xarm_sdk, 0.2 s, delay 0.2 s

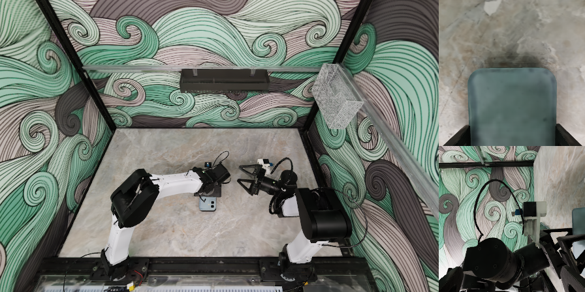R 308 -141 177, 42 91 -1, -3 0 -100, 92. L 317 -3 32, 41 2 -91, 1 -100 -2, 74. Camera -137 -51 883, 65 0 -76, 0 -100 0
right.set_servo_cartesian([308.0, -141.4, 176.8, -90.4, 1.6, -24.7])
right.set_gripper_position(840)
left.set_servo_cartesian([317.0, -2.9, 31.7, -178.9, -24.1, -0.1])
left.set_gripper_position(674)

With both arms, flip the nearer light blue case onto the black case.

right.set_servo_cartesian([307.9, -141.2, 176.7, -90.4, 1.6, -24.6])
right.set_gripper_position(850)
left.set_servo_cartesian([317.3, -3.5, 33.5, -178.9, -24.1, -0.1])
left.set_gripper_position(850)
